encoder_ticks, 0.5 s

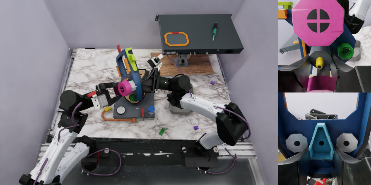R joints 40 86 52 67 -47 88, 191 49 384, -3 93 37, 43 35 -83, 44. L joints -23 39 45 13 51 17, 175 100 393, 25 -95 19, -79 -31 -53, 36. Camera -164 42 956, 49 -1 -87, -1 -100 1
2506,3023,2644,2806,1511,3053,44,1784,2488,2558,2194,2632,2246,36

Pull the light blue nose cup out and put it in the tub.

2428,3024,2612,2894,1455,3127,29,1782,2489,2559,2186,2628,2248,19
